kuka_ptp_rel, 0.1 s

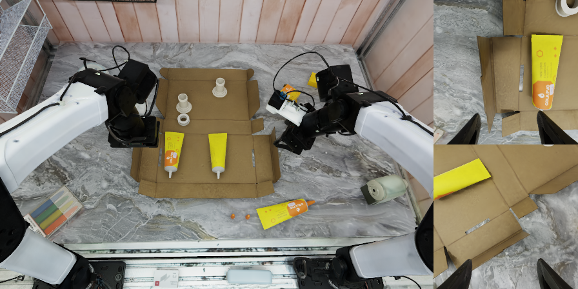R joints 8 91 62 -41 -22 -47, 334 -192 103, 26 42 -87, 85 -52 0, 71. L joints -24 98 75 -62 -2 -23, 304 176 102, 10 -1 -99, 0 -100 1, 63. Camera -5 8 702, 45 -3 -89, -2 -100 3

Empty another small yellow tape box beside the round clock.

R: PTP_REL {A1 -1.97, A2 1.55, A3 0.60, A4 2.09, A5 -1.88, A6 0.15}
R: GRIP(72.0)
L: PTP_REL {A1 -0.03, A2 0.02, A3 0.06, A4 -0.01, A5 0.00, A6 -0.01}
L: GRIP(63.0)
